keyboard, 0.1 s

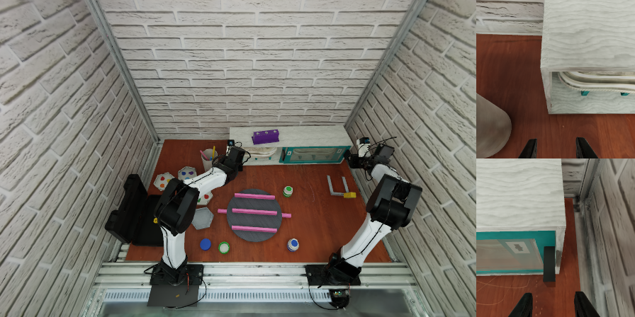R 583 760 619, -1 60 80, 100 0 1, 34. L -32 753 597, -2 59 80, 100 -1 3, 33. Camera 879, 0 78 63, 100 0 0

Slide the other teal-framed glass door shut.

R> r1
